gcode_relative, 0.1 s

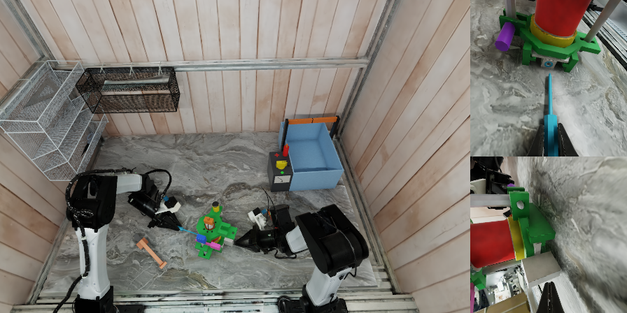R 212 -90 28, 7 90 -42, -4 -42 -91, 0. L 285 134 15, -41 -77 -49, -91 31 27, 12. Camera -115 -96 903, 63 1 -78, -2 -100 -3

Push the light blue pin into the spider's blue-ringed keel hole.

T2 G91 G1 X0.0 Y0.0 Z0.0 A0.0 B0.0 C0.0 S0.0
